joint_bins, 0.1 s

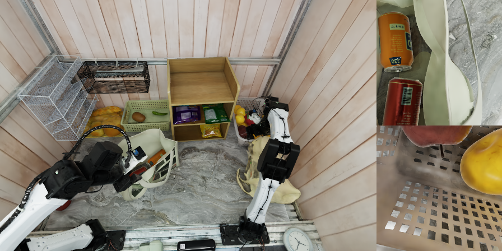R joints -19 121 115 -75 -3 -32, 423 -441 134, 16 1 -99, 22 -97 3, 91. L joints -46 59 76 -71 -1 11, 174 127 271, 42 -41 -81, -81 -58 -12, 51. Camera -119 -55 879, 64 -3 -77, -4 -100 0

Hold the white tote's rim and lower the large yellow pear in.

128 132 132 128 130 131 250 127 128 128 128 127 127 137
